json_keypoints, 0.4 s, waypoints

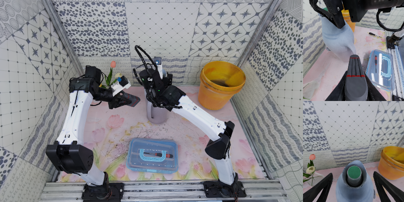R 433 28 403, 97 -14 -21, -15 -99 0, 86. L 329 173 330, 24 -78 -58, -96 -29 -1, 26. Camera -133 69 885, 63 -1 -77, -1 -100 0
{"right": {"points": [316.6, 44.9, 428.5, 440.3, 80.1, 403.0, 425.0, -24.4, 403.3]}, "left": {"points": [299.9, 267.1, 399.4, 307.3, 166.9, 330.0, 351.1, 180.1, 330.6]}}

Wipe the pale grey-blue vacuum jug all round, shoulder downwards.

{"right": {"points": [329.2, 41.1, 394.7, 453.7, 75.3, 370.4, 436.7, -30.3, 370.3]}, "left": {"points": [300.0, 267.1, 399.2, 313.7, 168.8, 329.8, 344.8, 178.2, 330.3]}}
